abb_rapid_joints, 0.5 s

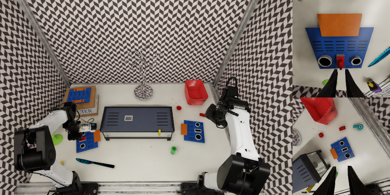R joints -16 78 74 -63 -7 21, 302 -367 201, 38 2 -92, -54 -81 -24, 28. L joints 9 94 59 -55 -1 83, 267 352 54, -2 1 -100, -96 -28 1, 16. Camera -119 -37 889, 63 0 -78, 0 -100 -1
T_ROB_R: MoveAbsJ [-15.6,78.5,73.6,-63.0,-7.4,21.4], vmax, fine, tool0;
T_ROB_R: g_MoveTo 28.2;
T_ROB_L: MoveAbsJ [9.3,94.1,58.7,-54.9,-1.2,83.0], vmax, fine, tool0;
T_ROB_L: g_MoveTo 16.2;

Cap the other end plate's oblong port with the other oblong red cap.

T_ROB_R: MoveAbsJ [-14.0,107.1,93.0,-65.9,-2.9,69.5], vmax, fine, tool0;
T_ROB_L: MoveAbsJ [10.0,92.3,59.9,-56.8,-2.0,83.7], vmax, fine, tool0;
T_ROB_L: g_MoveTo 15.0;
